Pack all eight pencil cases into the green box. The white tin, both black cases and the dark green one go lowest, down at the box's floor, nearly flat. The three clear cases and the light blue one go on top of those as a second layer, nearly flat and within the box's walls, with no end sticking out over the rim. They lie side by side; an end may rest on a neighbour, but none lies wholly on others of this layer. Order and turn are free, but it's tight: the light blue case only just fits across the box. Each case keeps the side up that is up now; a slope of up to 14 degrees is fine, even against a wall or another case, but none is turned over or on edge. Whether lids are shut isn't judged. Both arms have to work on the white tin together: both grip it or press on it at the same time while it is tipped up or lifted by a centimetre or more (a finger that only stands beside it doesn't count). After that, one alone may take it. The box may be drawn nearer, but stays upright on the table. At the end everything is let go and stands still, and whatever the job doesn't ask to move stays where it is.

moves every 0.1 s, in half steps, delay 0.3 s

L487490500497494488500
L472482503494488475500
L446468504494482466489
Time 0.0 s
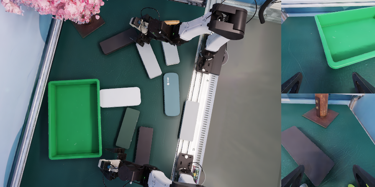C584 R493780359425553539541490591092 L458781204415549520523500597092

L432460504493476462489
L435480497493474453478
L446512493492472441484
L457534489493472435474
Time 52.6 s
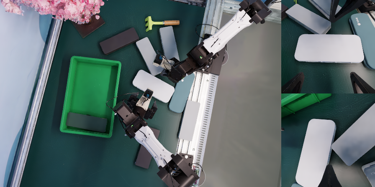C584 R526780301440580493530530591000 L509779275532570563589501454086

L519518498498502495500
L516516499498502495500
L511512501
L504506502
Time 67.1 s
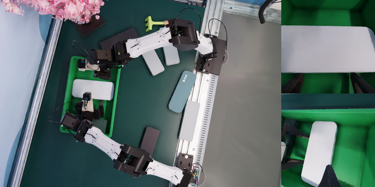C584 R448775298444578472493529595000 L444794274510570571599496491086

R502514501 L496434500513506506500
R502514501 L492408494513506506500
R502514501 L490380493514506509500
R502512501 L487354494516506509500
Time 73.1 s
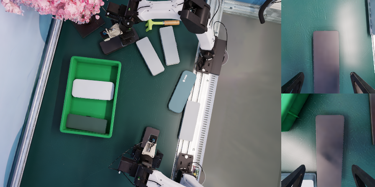C584 R477781348470594486458500591088 L511781217514591538595499469086

R482530501493500521500 L486540502502496505500
R476520500495498520500 L493542501
R468506498495498520500 L493538501
R476514495496498514500 L497540501
R486520496496498509500 L500538500
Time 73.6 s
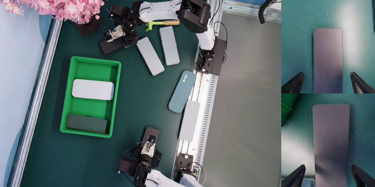C584 R478788349467593485460501591088 L509786217512591539595500469086

R489518495497498507500 L498526499
R492520494496498505500 L500520500
R494522493 L504520500498498499500
R494524493496498500500 L510522498
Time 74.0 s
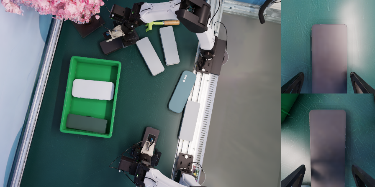C584 R477790349463592485460499591088 L509791217512591539595501470086

R497528492 L512524497496498494500
R499530493495498497500 L512524497496498494500
R499530493495498497500 L512520497498498495500
R499528493495498497500 L510514498
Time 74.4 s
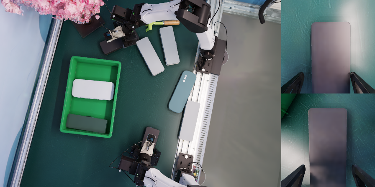C584 R477791349462591485460498591088 L509793217511591540595501470086

R499522493 L510508498
R497520492 L507506499
R499520493 L509506500
R499520493 L510506498
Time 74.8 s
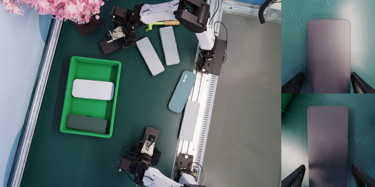C584 R477792349462591485460498591088 L509795217512591539595501470086

R499516493 L508506497
R500510496 L507504499
R499502497
hold
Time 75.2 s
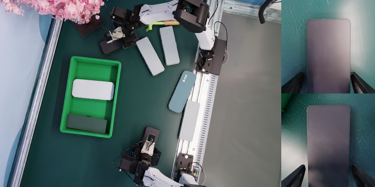C584 R477795348463591483459500591088 L510795216513591539595500470086

hold
hold
hold
R500500500500500500469
